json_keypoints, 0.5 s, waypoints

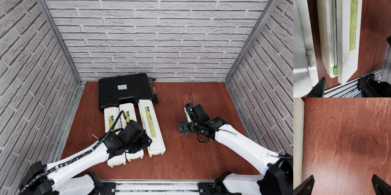R 290 -170 134, 50 10 -86, 20 -98 0, 97. L 189 57 140, 31 -54 -78, 17 -78 61, 52. Camera -111 63 885, 62 -1 -78, 0 -100 1
{"right": {"points": [230.9, -182.3, 237.7, 278.7, -113.3, 133.9, 302.2, -227.6, 134.4]}, "left": {"points": [150.8, 122.4, 233.9, 194.6, 29.3, 162.4, 182.4, 85.2, 118.5]}}

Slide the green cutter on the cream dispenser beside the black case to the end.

{"right": {"points": [231.0, -182.7, 237.7, 277.8, -113.0, 133.8, 301.9, -227.7, 133.8]}, "left": {"points": [115.9, 109.7, 219.1, 161.6, 10.6, 157.5, 149.6, 61.4, 108.6]}}
